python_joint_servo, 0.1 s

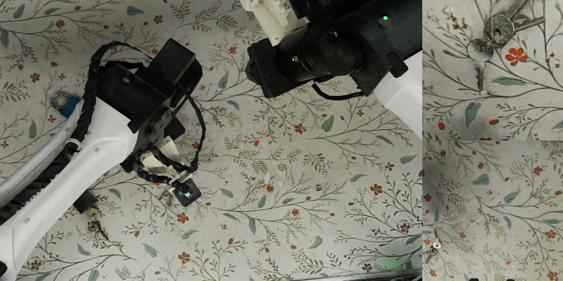R joints 25 104 96 -64 -14 7, 350 -92 175, 17 35 -92, 38 -89 -27, 20. L joints -39 114 85 -64 0 108, 279 76 50, -3 3 -100, -53 84 5, 17. Camera 164 8 760, 16 -4 -99, -9 -100 3
right.servo_j([0.436, 1.809, 1.681, -1.119, -0.236, 0.121])
right.gripper.move(0.020)
left.servo_j([-0.683, 1.983, 1.491, -1.116, -0.006, 1.888])
left.gripper.move(0.017)

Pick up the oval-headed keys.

right.servo_j([0.436, 1.809, 1.681, -1.119, -0.238, 0.121])
left.servo_j([-0.695, 1.966, 1.504, -1.123, 0.000, 1.904])
left.gripper.move(0.016)
